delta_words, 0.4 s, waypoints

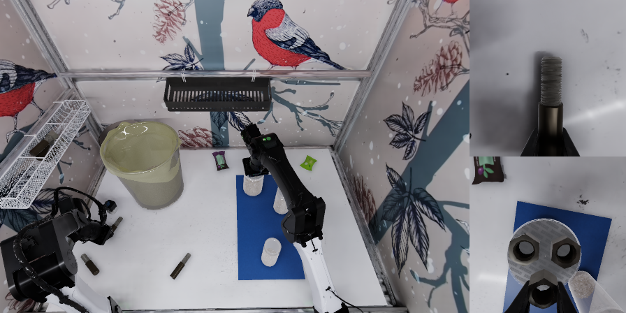R 84 741 578, 1 95 31, 99 -6 16, 27. L -480 879 390, 9 94 32, 94 3 -34, 21. Camera 894, 0 75 67, 100 0 0

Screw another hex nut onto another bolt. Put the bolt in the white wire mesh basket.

R left 24 up 65 near 45 tipaway 12 ccw 23 tipleft 3 close 27 L right 68 up 109 tipaway 13 cw 19 tipleft 5 close 21
